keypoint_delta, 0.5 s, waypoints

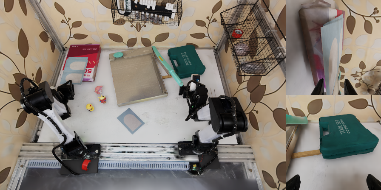R 252 821 541, -6 30 95, 100 4 5, 93. L -459 847 570, 4 21 98, 2 -98 21, 26. Camera 919, -2 87 50, 100 2 0

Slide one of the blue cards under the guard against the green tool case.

R500500500 L501502501503528494504477505
